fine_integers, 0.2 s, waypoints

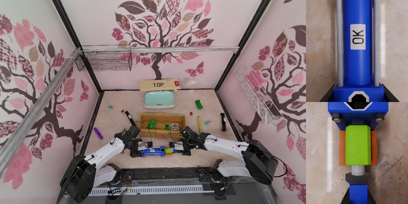R 145 -94 31, 1 46 -89, 100 0 1, 18. L 144 148 45, 0 -42 -91, -100 -1 0, 54. Camera -128 71 888, 64 -1 -77, -2 -100 -1
14508,-9350,3138,-19532,-19613,-4891,1799,14425,14769,4492,19899,-19761,4308,5418

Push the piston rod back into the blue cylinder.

14580,-8194,3135,-19608,-19474,-4952,444,14425,14768,4496,19909,-19739,4302,4264
